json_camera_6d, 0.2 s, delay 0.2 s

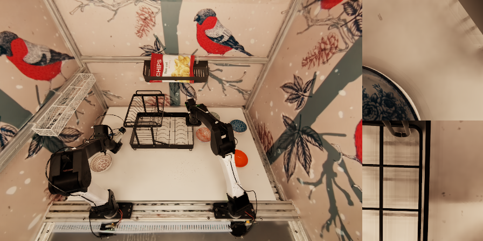R 79 29 1043, -1 35 94, 100 -2 2, 33. L -397 153 935, 5 17 98, 84 53 -13, 6. Camera 861, 1 -65 -76
{"right": {"position": [0.079, 0.029, 1.043], "rotation": [-0.025, -0.935, 0.353, 1.000, -0.019, 0.023], "gripper": 0.033}, "left": {"position": [-0.397, 0.153, 0.935], "rotation": [0.542, -0.832, 0.116, 0.839, 0.528, -0.128], "gripper": 0.006}}

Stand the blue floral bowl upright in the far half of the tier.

{"right": {"position": [0.081, 0.017, 1.018], "rotation": [-0.013, -0.938, 0.345, 1.000, -0.005, 0.024], "gripper": 0.034}, "left": {"position": [-0.405, 0.097, 0.902], "rotation": [0.528, -0.845, 0.083, 0.845, 0.513, -0.151], "gripper": 0.000}}
